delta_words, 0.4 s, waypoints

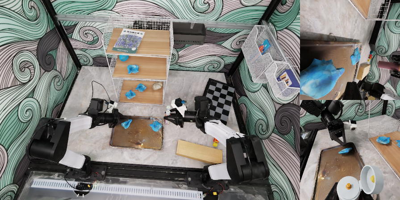R 92 735 400, -93 29 21, 26 16 95, 28. L -129 813 419, 85 48 22, 46 -87 14, 0. Camera 894, 1 83 56, 100 -1 0

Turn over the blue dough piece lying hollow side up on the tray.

R right 0 close 28 L right 11 down 22 away 3 tipnear 2 ccw 2 tipleft 10
